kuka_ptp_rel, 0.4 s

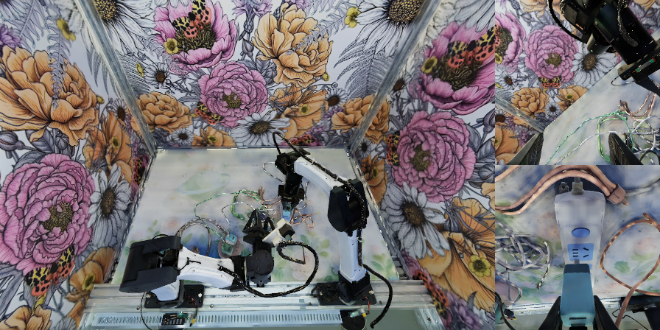R joints 26 122 105 -88 -11 36, 300 -124 103, -31 6 -95, -20 -98 1, 26. L joints -85 89 39 51 -82 47, 192 0 237, 100 -7 -1, -5 -69 -72, 62. Camera -127 57 887, 64 -2 -76, -1 -100 1

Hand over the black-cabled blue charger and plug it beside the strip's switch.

R: PTP_REL {A1 0.11, A2 -0.20, A3 -0.26, A4 0.32, A5 0.08, A6 0.12}
R: GRIP(0.0)
L: PTP_REL {A1 0.07, A2 0.08, A3 0.29, A4 0.22, A5 -0.12, A6 0.13}
L: GRIP(62.3)
